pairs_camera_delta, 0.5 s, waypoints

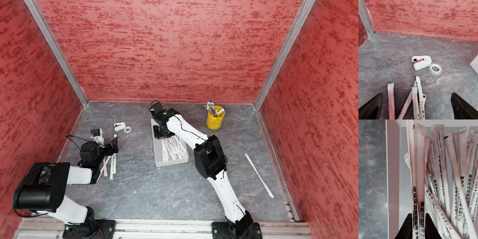R -89 87 972, -17 39 91, 96 -12 23, 14. L -369 104 938, -1 -51 86, 100 -6 -3, 89. Camera 894, 1 -63 -78

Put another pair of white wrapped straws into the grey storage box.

R: position x=-6 y=+19 z=+34 rotation rx=+0.6 ry=-2.7 rz=+0.5 grip=+15 | L: position x=+0 y=+0 z=+0 grip=+1
